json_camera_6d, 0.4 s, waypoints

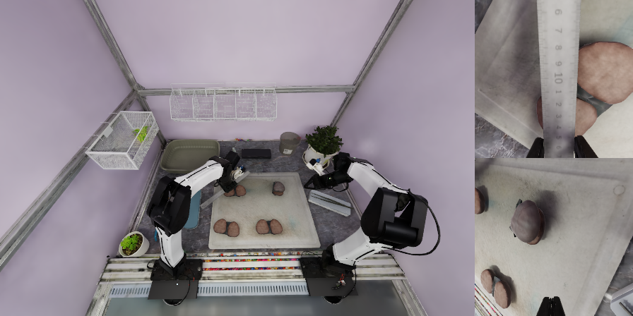R 342 140 761, -57 40 72, 82 14 56, 0. L -51 152 812, 5 51 86, 65 64 -41, 24. Camera 795, -1 -63 -77
{"right": {"position": [0.342, 0.140, 0.761], "rotation": [-0.125, -0.908, 0.400, 0.815, 0.135, 0.563], "gripper": 0.000}, "left": {"position": [-0.051, 0.152, 0.812], "rotation": [0.759, -0.577, 0.301, 0.649, 0.638, -0.413], "gripper": 0.024}}

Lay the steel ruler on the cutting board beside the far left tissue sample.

{"right": {"position": [0.342, 0.140, 0.761], "rotation": [-0.125, -0.908, 0.399, 0.816, 0.135, 0.563], "gripper": 0.000}, "left": {"position": [0.057, 0.093, 0.859], "rotation": [0.981, -0.192, -0.005, 0.167, 0.862, -0.478], "gripper": 0.010}}
